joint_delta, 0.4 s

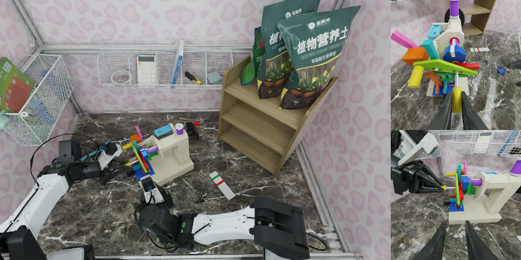R joints 79 97 54 21 50 18, 211 102 181, 86 44 -25, 45 -89 -1, 34. L joints 6 72 49 -33 52 51, 299 202 179, 42 -76 -50, -88 -48 -1, 13. Camera -122 -55 879, 64 0 -77, -1 -100 -1

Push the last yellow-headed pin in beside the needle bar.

L476506499541481458487
